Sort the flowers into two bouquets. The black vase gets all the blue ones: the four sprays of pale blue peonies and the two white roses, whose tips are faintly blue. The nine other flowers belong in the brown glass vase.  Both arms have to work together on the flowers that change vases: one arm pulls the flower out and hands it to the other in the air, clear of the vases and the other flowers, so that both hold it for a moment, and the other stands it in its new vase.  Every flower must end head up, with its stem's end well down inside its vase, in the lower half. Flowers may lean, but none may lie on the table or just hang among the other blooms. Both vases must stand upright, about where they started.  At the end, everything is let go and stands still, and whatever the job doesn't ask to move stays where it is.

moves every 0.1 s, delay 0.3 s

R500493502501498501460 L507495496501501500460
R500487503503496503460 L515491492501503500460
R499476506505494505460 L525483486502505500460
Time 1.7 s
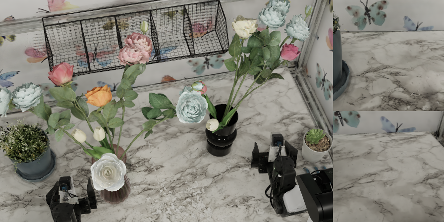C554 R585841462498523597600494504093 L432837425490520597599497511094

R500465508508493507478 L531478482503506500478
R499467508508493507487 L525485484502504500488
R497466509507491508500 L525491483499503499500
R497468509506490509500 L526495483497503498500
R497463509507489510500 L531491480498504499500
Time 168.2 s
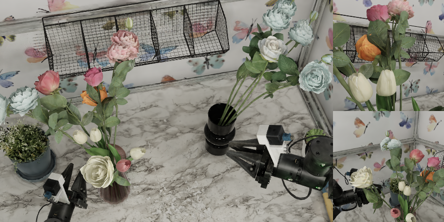C554 R536728389406500534534500594020 L443787412524477594595484472034

L486500510487498483500
L486500508489498485500
L487499506492497488500
L487496505494497489500
L489494505495497491500
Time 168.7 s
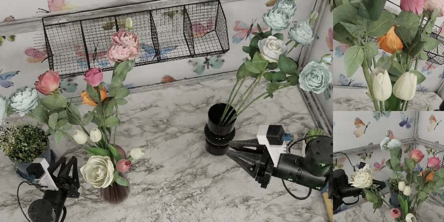C554 R536728389406500534534500594020 L438788417520492598588457478034

L489493505496497492500
L488491505496496492500
L490492503497496494500
L491492501499497496500
L493492500
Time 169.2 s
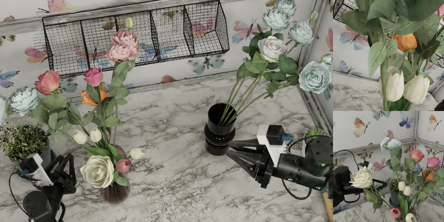C554 R536728389406500534534500594020 L435789420519499598582445484034

L494491500
L495490500
L496489499503498501500
L497490499502499501500
L498493499
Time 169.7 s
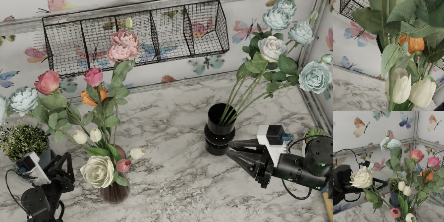C554 R536728389406500534534500594020 L434790421517502599579440488034

L499494499
L500498500
hold
hold
L503499506
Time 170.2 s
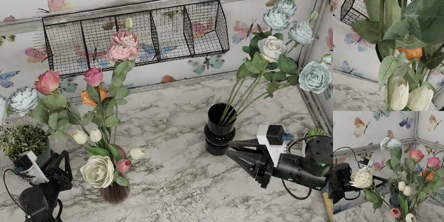C554 R536728389406500534534500594020 L433787421515501599579440488034

L504499513501500501500
L506499524
L507499530
L504497524
L502494520503498503500
L501493517503498503500
L503494518503499503500
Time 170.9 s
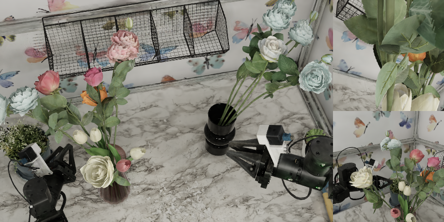C554 R536728389406500534534500594020 L435789427517503599578439488034

L503496517503499503500
L502497513503499503500
L502496511503499503500
L502496510503500503500
L503496511503500503500
